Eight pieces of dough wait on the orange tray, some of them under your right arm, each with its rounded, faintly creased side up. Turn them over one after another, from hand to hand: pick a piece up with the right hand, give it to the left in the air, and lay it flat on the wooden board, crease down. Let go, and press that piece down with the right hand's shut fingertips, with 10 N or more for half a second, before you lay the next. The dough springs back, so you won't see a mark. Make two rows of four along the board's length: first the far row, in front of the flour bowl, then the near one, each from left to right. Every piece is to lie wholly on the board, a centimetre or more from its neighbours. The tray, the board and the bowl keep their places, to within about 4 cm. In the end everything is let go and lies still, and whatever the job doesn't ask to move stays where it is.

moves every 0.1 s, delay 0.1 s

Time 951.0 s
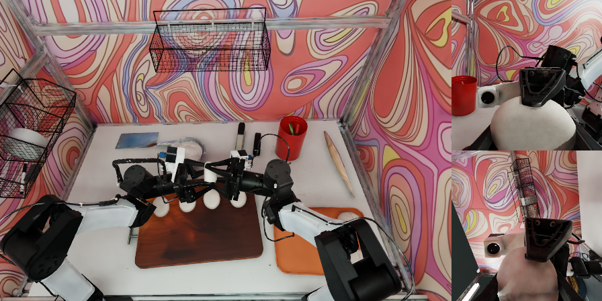C551 R482645346402491520487597480053 L488647345598483510507479402067

R516504496501501496532 L495496501503498504490
R522507492502501488527 L491501500503496512490
R526515490501501481500 L487501496504496517490
R526521488500501475500 L478510494503495522490
R523528487498500472500 L472521494502495524490
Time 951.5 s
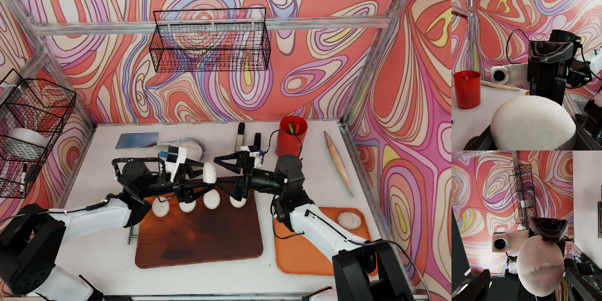C551 R489641345403498524495599490084 L486647344599494512511483402067

R522539485494499470500 L467533493500496526490
R522548482491499469500 L465539490499497527490
R521551478489499469460 L464540487498498527490
R521550475490499469460 L463537484499499527490
R518548473490498469460 L463535483499499526490
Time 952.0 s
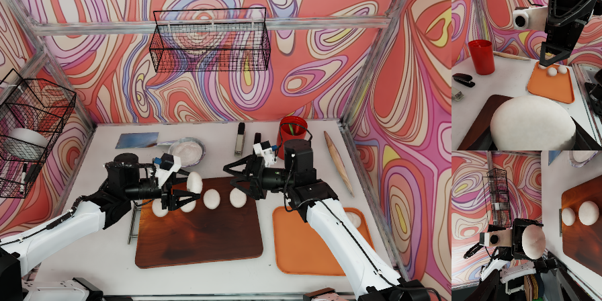C551 R497645342408528527527596496054 L474657342595525519522489403067

R517546472491498469460 L463535483498500526490
R512546472491498469466 L463535482497501526490
R508545471492497469488 L463535482497501526490
R505544473492497469500 L463534481497502525490
R504542477492497469500 L464533480497502525490
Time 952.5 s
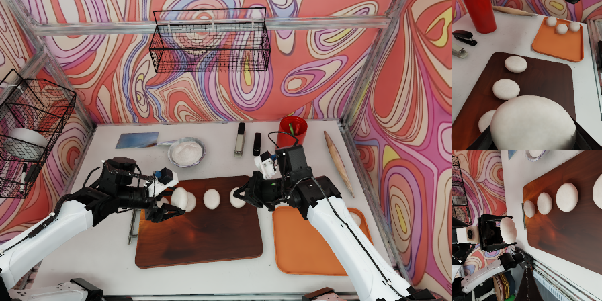C551 R501656334422558524559581495000 L462671337581556519527494404067

R503541480492498469500 L465533481497503524490
R502542483492498469500 L466533483497503524490
R501545485491498468500 L468534485497504524490
R501544486491497468500 L470536486496504523490
R504535490492499475500 L478527489496503517490
